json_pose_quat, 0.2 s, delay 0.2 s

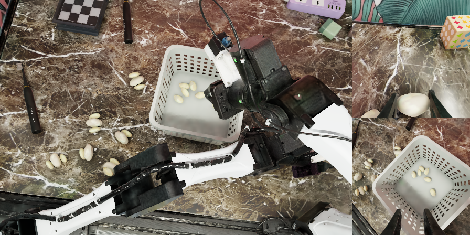R 280 -86 209, 40 44 -80, 51 -84 -20, 29. L 176 -364 46, 4 -84 -54, -100 -4 -1, 41. Camera -10 -7 883, 33 0 -94, -1 -100 -1
{"right": {"position": [0.280, -0.086, 0.209], "rotation": [0.173, -0.922, -0.228, -0.262], "gripper": 0.029}, "left": {"position": [0.176, -0.364, 0.046], "rotation": [0.328, 0.632, -0.609, 0.350], "gripper": 0.041}}

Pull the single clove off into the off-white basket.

{"right": {"position": [0.280, -0.087, 0.214], "rotation": [0.172, -0.920, -0.228, -0.267]}, "left": {"position": [0.171, -0.367, 0.029], "rotation": [0.319, 0.642, -0.611, 0.337], "gripper": 0.000}}
